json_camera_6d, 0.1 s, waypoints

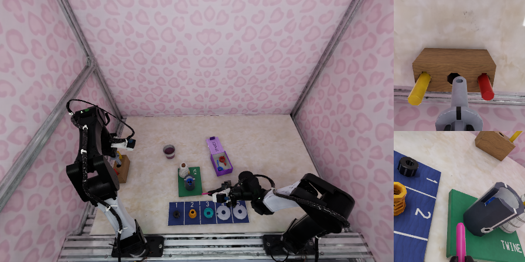R 63 278 811, -92 13 37, -7 -98 16, 6. L -375 105 822, -1 65 76, 8 76 -64, 12. Camera 884, -1 -64 -77
{"right": {"position": [0.063, 0.278, 0.811], "rotation": [-0.388, -0.123, -0.913, -0.075, -0.984, 0.164], "gripper": 0.006}, "left": {"position": [-0.375, 0.105, 0.822], "rotation": [0.997, -0.052, 0.056, 0.076, 0.762, -0.643], "gripper": 0.012}}

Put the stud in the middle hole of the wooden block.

{"right": {"position": [0.063, 0.277, 0.812], "rotation": [-0.390, -0.123, -0.913, -0.081, -0.983, 0.167], "gripper": 0.000}, "left": {"position": [-0.392, 0.109, 0.837], "rotation": [0.998, -0.035, 0.043, 0.054, 0.766, -0.641], "gripper": 0.000}}
